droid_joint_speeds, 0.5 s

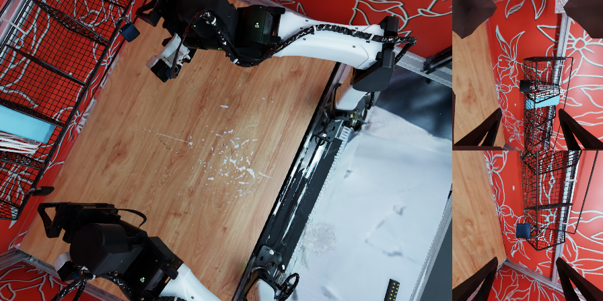R joints 17 103 102 -23 10 -80, 526 -179 330, 91 9 -41, 41 -5 91, 88. L joints -10 97 90 -14 -16 -93, 519 253 331, 94 11 -33, 33 0 94, 89. Camera 251 39 872, 3 -7 -100, -90 -43 0

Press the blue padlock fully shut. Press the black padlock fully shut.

[0.00, 0.00, 0.00, 0.00, 0.00, 0.00, 0.00, 0.00, -0.01, 0.00, 0.00, -0.02, 0.00, 0.00]
